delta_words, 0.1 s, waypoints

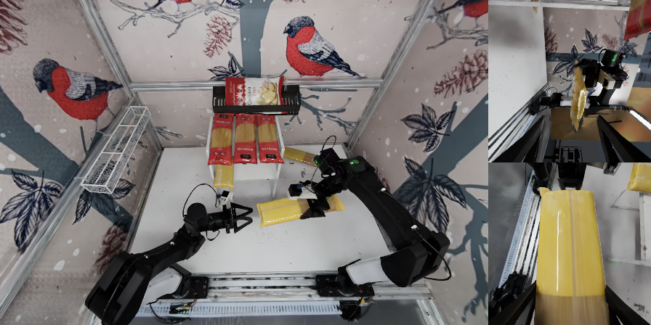R 190 654 333, -55 83 -9, -14 1 99, 79. L 8 676 310, 99 0 16, 0 -100 4, 71. Camera 900, -1 77 64, 100 1 0

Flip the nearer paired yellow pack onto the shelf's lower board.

R left 8 tipleft 2 close 40 L up 13 near 1 tipaway 2 cw 1 tipright 1 open 1
